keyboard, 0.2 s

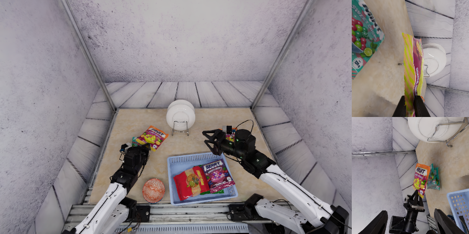R 143 609 398, -74 28 61, 21 96 -18, 60. L -160 723 419, 20 39 90, 26 -90 34, 8. Camera 900, 0 75 66, 100 1 0

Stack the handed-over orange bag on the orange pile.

R> f1 w2 L> d32 r18 s17 i3 e1 l3 x8
